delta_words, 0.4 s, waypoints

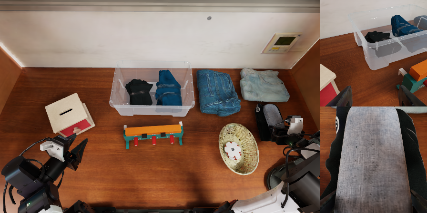R 554 759 298, -2 64 77, 100 0 3, 61. L -280 601 190, 39 27 88, 91 -1 -40, 45. Camera 820, 1 88 47, 100 -1 0

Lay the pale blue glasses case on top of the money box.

R right 1 up 61 away 1 tipright 1 close 10 L right 0 tipaway 0 open 1
